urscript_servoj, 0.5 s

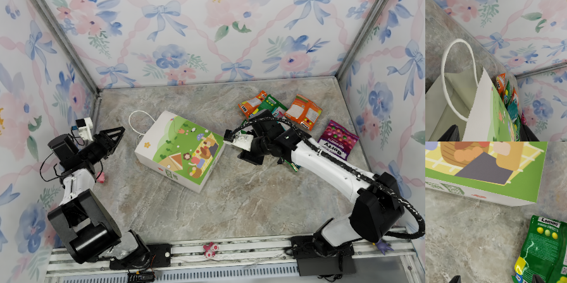R joints 35 88 70 -40 -9 -36, 305 -60 164, 33 43 -84, 92 -33 20, 52. L joints 32 86 46 8 67 -37, 378 358 205, 77 -60 -20, -10 -43 90, 45. Camera -103 46 970, 49 0 -87, -5 -100 -2
servoj([0.6086, 1.5360, 1.2187, -0.6908, -0.1630, -0.6241]) # right
rq_move(111) # right
servoj([0.5576, 1.4986, 0.8107, 0.1376, 1.1713, -0.6417]) # left
rq_move(132) # left

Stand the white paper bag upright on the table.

servoj([0.7842, 1.5025, 0.8236, -0.4612, 0.6532, -0.4750]) # right
rq_move(113) # right
servoj([0.5137, 1.7602, 0.5623, 0.9628, 1.0287, -1.2852]) # left
